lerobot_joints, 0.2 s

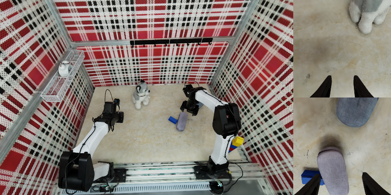R joints 12 112 89 -63 4 42, 379 -238 85, 6 -5 -100, -52 -85 1, 66. L joints -7 71 45 -24 1 0, 338 258 143, 64 -10 -76, -14 -99 0, 38. Camera -135 68 881, 65 0 -76, -3 -100 -2
{"right_j1.pos": 12.0, "right_j2.pos": 112.3, "right_j3.pos": 88.6, "right_j4.pos": -63.0, "right_j5.pos": 3.9, "right_j6.pos": 42.4, "right_grip.pos": 70, "left_j1.pos": -7.2, "left_j2.pos": 70.9, "left_j3.pos": 45.4, "left_j4.pos": -23.9, "left_j5.pos": 0.8, "left_j6.pos": 0.0, "left_grip.pos": 40}

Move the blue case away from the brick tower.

{"right_j1.pos": 8.3, "right_j2.pos": 114.8, "right_j3.pos": 91.9, "right_j4.pos": -59.9, "right_j5.pos": 9.2, "right_j6.pos": 44.7, "right_grip.pos": 81, "left_j1.pos": -7.2, "left_j2.pos": 70.9, "left_j3.pos": 45.4, "left_j4.pos": -23.9, "left_j5.pos": 0.8, "left_j6.pos": 0.0, "left_grip.pos": 41}
